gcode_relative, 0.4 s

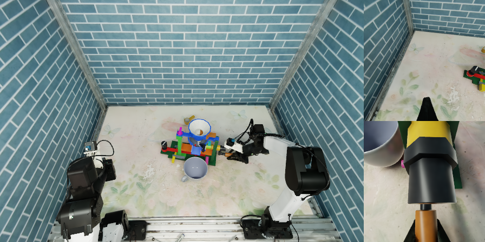R 323 -193 70, 11 67 -73, 98 -20 -3, 21. L 187 343 296, 84 18 -51, 21 -98 0, 0. Camera -126 62 903, 64 -1 -77, -1 -100 1

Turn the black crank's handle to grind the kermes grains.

T1 G91 G1 X-17.0 Y2.9 Z5.2 A-0.1 B0.1 C0.0 S20.1
